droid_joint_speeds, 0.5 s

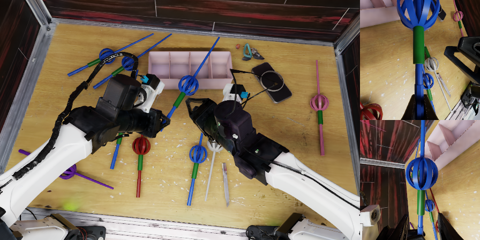R joints 41 76 48 1 6 77, 323 -41 203, 73 51 -45, -19 -48 -86, 40. L joints -33 84 63 -28 23 -19, 292 36 174, 29 -66 -70, -47 -73 50, 11. Camera 1 6 846, 40 -2 -92, 0 -100 2

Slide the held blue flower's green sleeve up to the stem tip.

[0.06, 0.20, 0.08, 0.14, 0.07, 0.07, 0.57, 0.00, 0.00, 0.00, 0.01, 0.00, 0.00, 0.89]
